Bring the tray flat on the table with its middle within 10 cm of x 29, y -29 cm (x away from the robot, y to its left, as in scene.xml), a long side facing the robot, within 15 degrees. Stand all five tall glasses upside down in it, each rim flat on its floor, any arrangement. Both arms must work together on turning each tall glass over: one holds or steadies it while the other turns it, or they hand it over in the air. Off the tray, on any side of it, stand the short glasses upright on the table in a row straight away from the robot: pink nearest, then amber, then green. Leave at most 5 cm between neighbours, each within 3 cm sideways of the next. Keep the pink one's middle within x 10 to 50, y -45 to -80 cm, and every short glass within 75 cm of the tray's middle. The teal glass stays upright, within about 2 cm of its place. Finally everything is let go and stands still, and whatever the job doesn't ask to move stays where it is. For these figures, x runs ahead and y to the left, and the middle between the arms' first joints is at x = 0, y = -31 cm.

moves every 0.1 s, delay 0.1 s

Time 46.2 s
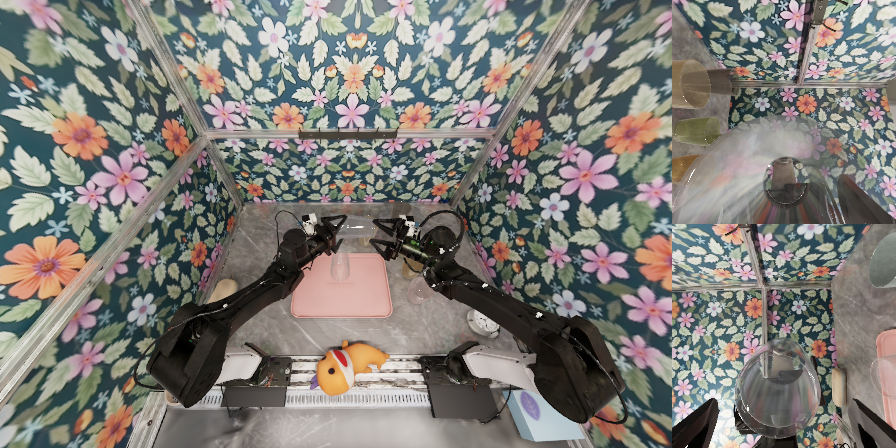C551 R526628347416504553502600495092 L507628352575501566501400501080

R477498516503500499500
R487497510503500500500
R492496507503501500500
R497495505503501500462
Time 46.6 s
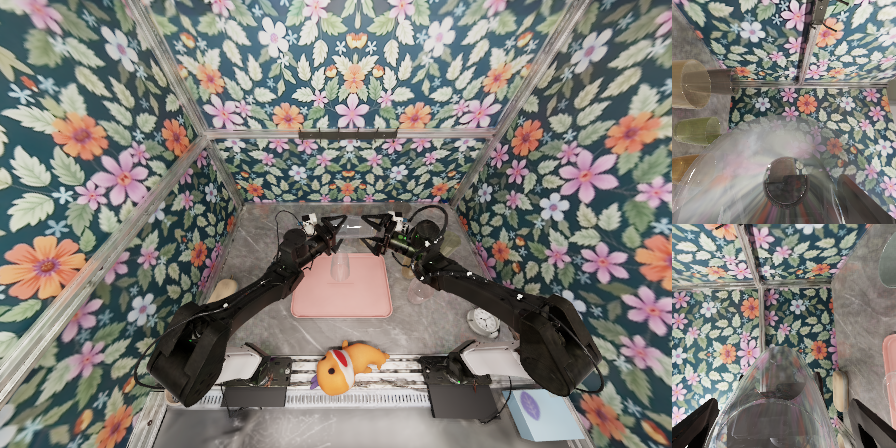C551 R521629350415505553502600494092 L507629352575501566501400501080

R497495505504501500462
R497496504503501500479
R497497504503501500490
R497497504503501500490
